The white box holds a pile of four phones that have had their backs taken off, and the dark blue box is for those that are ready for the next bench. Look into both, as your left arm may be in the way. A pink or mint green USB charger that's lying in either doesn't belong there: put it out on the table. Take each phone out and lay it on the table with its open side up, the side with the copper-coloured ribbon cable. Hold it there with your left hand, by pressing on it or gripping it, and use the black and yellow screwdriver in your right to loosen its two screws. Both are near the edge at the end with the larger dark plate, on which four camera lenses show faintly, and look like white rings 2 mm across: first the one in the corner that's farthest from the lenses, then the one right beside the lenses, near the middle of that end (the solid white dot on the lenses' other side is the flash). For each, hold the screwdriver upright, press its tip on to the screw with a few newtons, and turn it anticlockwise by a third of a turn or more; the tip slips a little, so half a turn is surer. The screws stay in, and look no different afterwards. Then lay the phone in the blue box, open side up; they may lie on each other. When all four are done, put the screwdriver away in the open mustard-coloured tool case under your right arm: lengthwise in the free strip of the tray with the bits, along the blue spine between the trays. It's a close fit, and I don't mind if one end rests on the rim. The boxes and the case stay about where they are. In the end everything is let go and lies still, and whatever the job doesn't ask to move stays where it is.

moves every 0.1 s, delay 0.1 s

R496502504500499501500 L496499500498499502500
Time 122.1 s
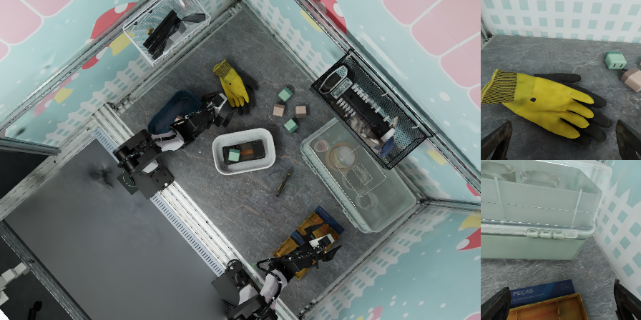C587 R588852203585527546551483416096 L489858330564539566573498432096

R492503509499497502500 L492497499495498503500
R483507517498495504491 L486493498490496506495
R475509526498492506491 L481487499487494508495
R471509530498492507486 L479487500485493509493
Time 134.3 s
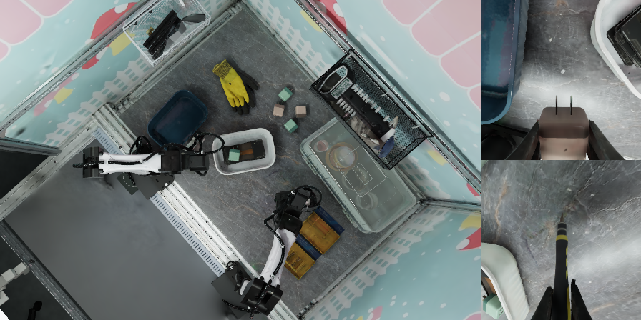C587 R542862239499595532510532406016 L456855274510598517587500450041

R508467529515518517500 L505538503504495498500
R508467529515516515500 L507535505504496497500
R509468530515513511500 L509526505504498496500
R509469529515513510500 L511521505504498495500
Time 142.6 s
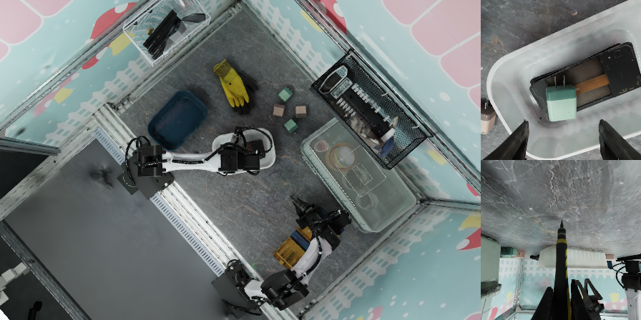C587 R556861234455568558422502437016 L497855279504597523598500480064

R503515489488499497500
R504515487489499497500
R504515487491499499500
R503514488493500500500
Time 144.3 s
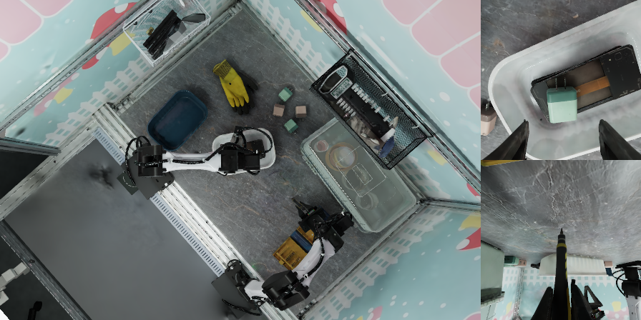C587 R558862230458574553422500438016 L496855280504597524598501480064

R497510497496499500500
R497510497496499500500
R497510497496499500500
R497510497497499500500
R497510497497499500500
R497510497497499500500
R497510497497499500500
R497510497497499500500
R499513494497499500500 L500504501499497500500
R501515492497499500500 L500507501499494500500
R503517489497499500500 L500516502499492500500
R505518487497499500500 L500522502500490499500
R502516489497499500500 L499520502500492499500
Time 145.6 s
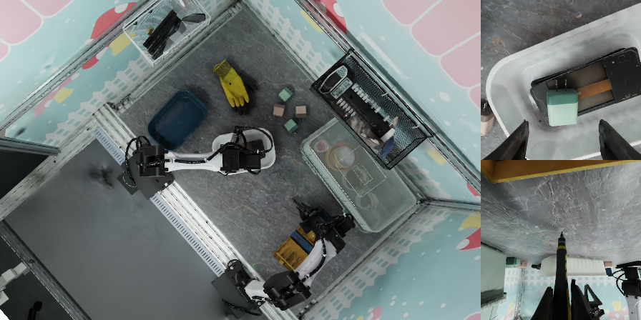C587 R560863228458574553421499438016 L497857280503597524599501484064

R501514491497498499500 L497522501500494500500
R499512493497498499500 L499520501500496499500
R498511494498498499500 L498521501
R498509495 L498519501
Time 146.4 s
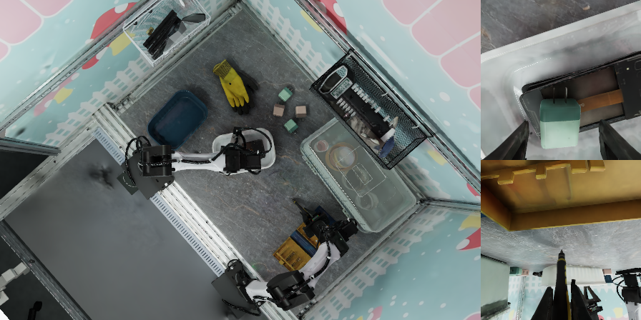C587 R564867224459576550421498439016 L497865280503597524599500489064

R496500499502498502500 L496516501
R496498500502498502500 L496513501
R495496501502499502500 L496510501
R495494503503499502500 L496507501
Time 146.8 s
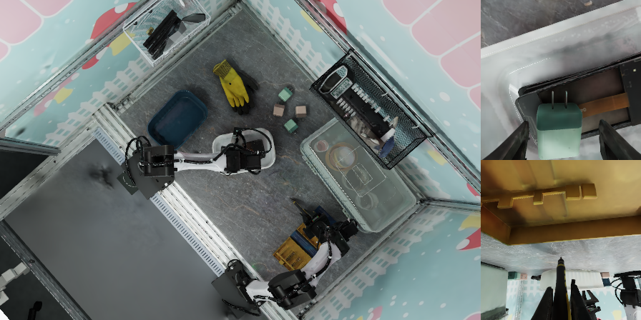C587 R564870222459577548422497438016 L497868280503597524599500489064

R496492504504499501500 L495507501
R496492504504499501500 L495507501
R496491504504500501500 L494507501
R496492505504500501500 L496505501
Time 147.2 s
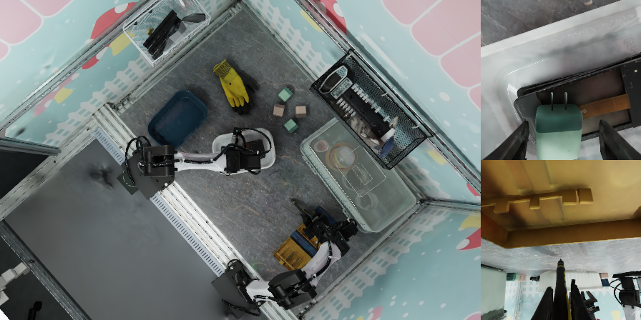C587 R564870222458578547422496437016 L497868280503597524599500490064

R497492505504500501500 L498503500
R498492505504500501500
R498492505503500500500
R499493504
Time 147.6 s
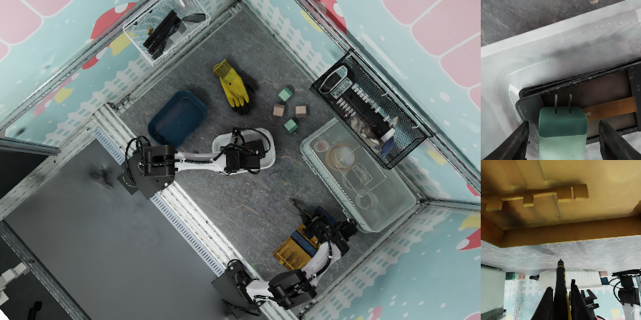C587 R563870222457577548422496437016 L496869280502597524600500491064

R500494503
R501494502
R502495501
R502496501
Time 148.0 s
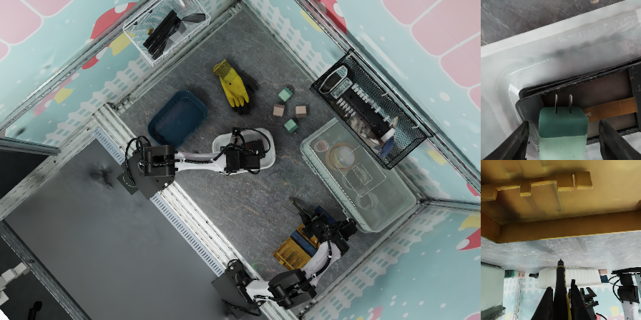C587 R562869223457576549423496437016 L496869280502597524600500491064

R502497501
R501498501
hold
hold
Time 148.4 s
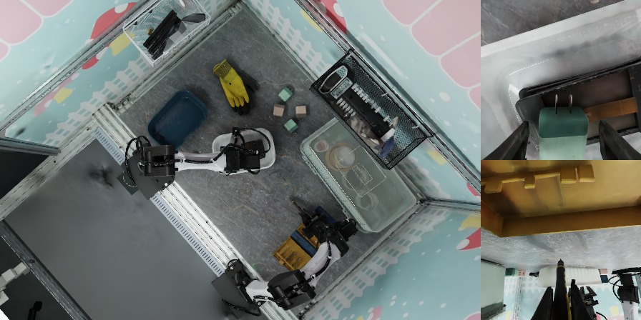C587 R563868223457576549422497437016 L496869280502597524600500491064

L499500500500501501495
L499500500500500501495
L499500500500500501494
L500499500500501500494
L500498500500500500494
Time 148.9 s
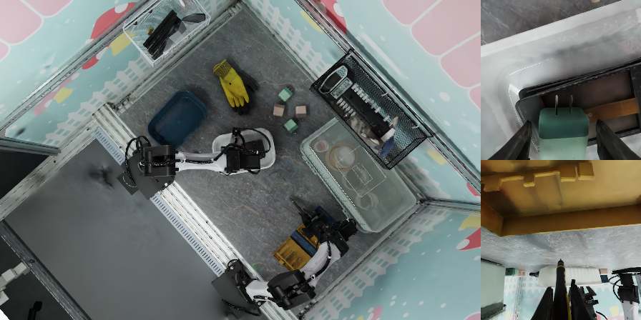C587 R562868223457576549422497437016 L496870280502597524600501491058

L500498500500500500494
L500498500500500500494
L500498500500500500494
L501498500500500500494
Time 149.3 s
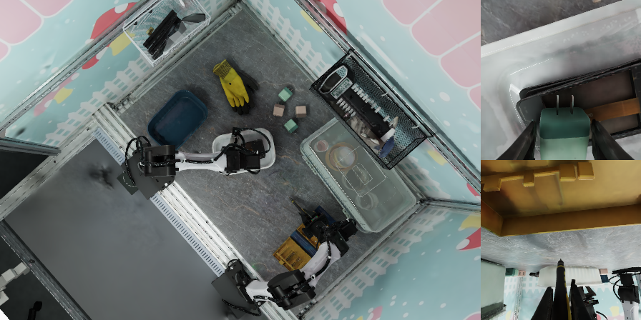C587 R562868223457576549422497437016 L496870280501597524600501491049

L501498500500500500494
L501498500500500499494
L502498500500500499494
L502498500500500499494
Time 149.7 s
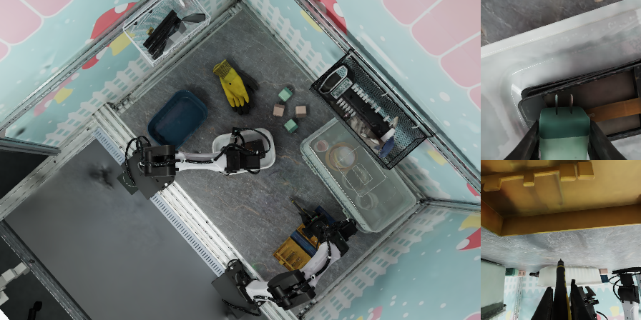C587 R562868223457576549422497437016 L496870280501597524600502491043

L502498500500500499495
L502499500500500499495
R501492500499498497500 L502491500500500499507
R501484499498497495500 L502483500
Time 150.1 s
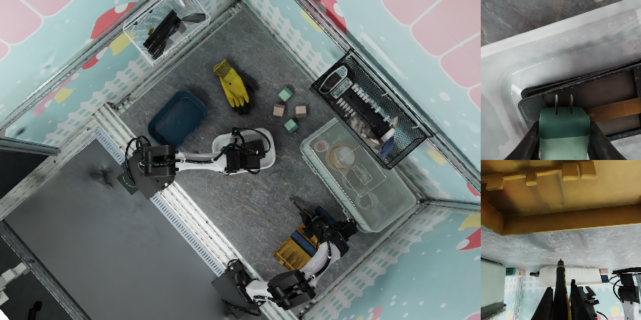C587 R563868223458576549422498437016 L496870280501597524600502491042

R499472499496494490500 L502469500
R497466498493492487500 L500458500
R494473496491490483500 L495452499
R494484495488488481500 L491451498
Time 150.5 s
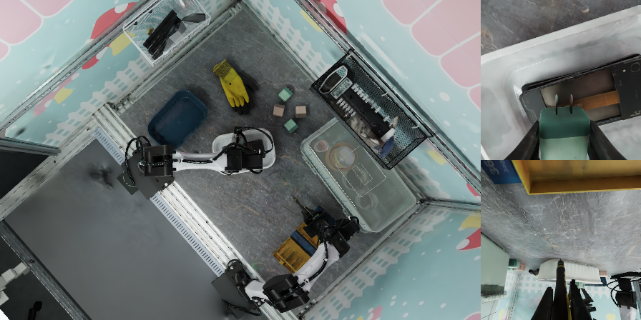C587 R564858225465581547426507433016 L498862281502597524600500491042

R494494492486488481500 L482461494
R497498493486488479500 L476472490
R499498494487488478500 L467484481
R501495495487488477500 L462491474
